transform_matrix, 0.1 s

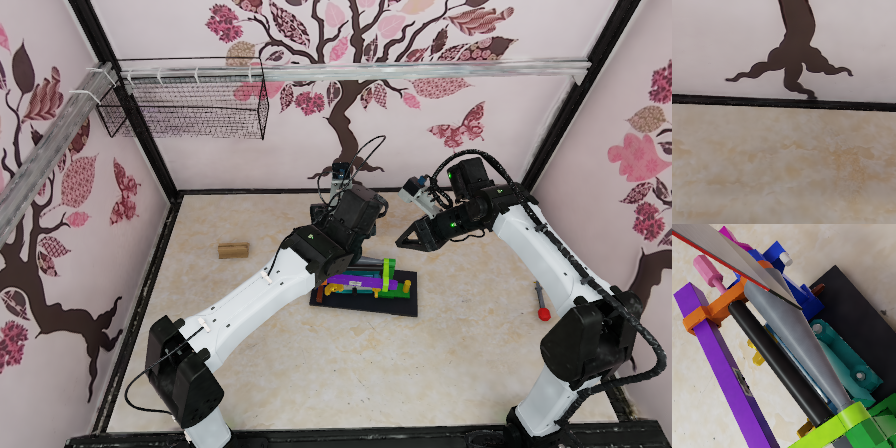R 358 -94 248, 15 72 -68, 69 -57 -45, 20. L 399 38 315, 90 -3 -44, -1 -100 5, 72. Camera -126 64 894, 64 -1 -77, -3 -100 0
right matrix: 0.710 0.688 0.149 0.358 0.399 -0.567 0.721 -0.094 0.581 -0.452 -0.677 0.248; gripper: 0.020
left matrix: 0.439 -0.006 0.898 0.399 0.040 -0.999 -0.026 0.038 0.898 0.048 -0.438 0.315; gripper: 0.072

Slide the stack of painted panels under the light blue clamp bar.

right matrix: 0.661 0.736 0.144 0.355 0.453 -0.545 0.706 -0.092 0.599 -0.401 -0.693 0.255; gripper: 0.019
left matrix: 0.478 -0.005 0.878 0.388 -0.007 -1.000 -0.002 0.022 0.878 -0.005 -0.478 0.306; gripper: 0.067
